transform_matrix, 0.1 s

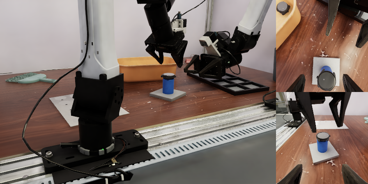R 226 -98 67, -7 98 -17, 100 7 -1, 66. L 231 -5 109, 24 -44 -87, -89 -45 -2, 63. Camera -429 419 266, 86 -41 -32, -43 -90 0
right matrix: 0.001 0.997 -0.073 0.226 0.170 0.071 0.983 -0.098 0.985 -0.013 -0.170 0.067; gripper: 0.066
left matrix: 0.378 -0.895 0.239 0.231 -0.780 -0.446 -0.439 -0.005 0.499 -0.020 -0.866 0.109; gripper: 0.063

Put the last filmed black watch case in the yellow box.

right matrix: 0.010 0.997 -0.079 0.227 0.167 0.076 0.983 -0.097 0.986 -0.023 -0.166 0.068; gripper: 0.067
left matrix: 0.406 -0.900 0.159 0.220 -0.851 -0.436 -0.294 0.008 0.334 -0.016 -0.942 0.105; gripper: 0.064
